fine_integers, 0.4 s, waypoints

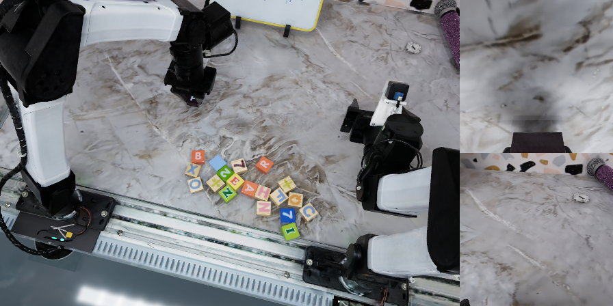R 347 -300 82, 95 -3 -32, -1 -100 8, 94. L 308 109 32, -1 2 -100, -1 -100 -2, 28. Camera -103 -76 697, 40 9 -91, 23 -97 0
34653,-30007,8191,24933,629,17894,9360,30833,10921,3242,-31260,128,160,2845

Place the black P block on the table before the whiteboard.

34661,-30005,8207,24928,630,17902,9360,30825,11361,1845,-31331,98,240,1822
